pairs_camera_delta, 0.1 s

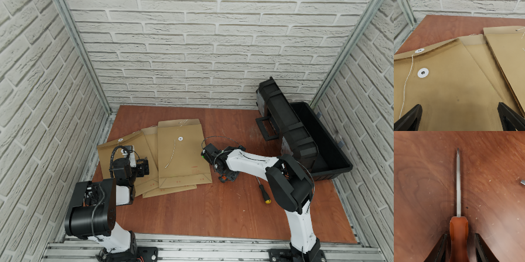R 158 181 969, 33 25 91, 75 51 -42, 35. L -280 134 956, -6 -40 91, 100 -4 5, 94. Camera 889, 1 -63 -78

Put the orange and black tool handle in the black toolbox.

R: position x=+0 y=+3 z=+4 rotation rx=-0.6 ry=-0.4 rz=+0.2 grip=-5 | L: position x=+0 y=+0 z=+0 grip=+1
